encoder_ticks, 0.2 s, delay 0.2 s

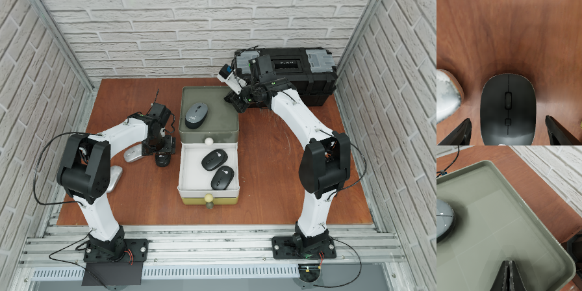R joints 20 108 98 -38 -26 -29, 455 -71 222, 43 62 -65, 84 -55 3, 0. L joints -20 108 72 -44 -4 -22, 354 187 36, 17 1 -98, 3 -100 0, 78. Camera -141 -39 908, 51 1 -86, -1 -100 -2
2271,3274,3168,1621,1748,1724,0,1821,3278,2864,1542,2003,1800,78

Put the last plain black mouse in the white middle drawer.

2277,3282,3162,1608,1735,1723,0,1815,3298,2862,1548,1987,1790,73
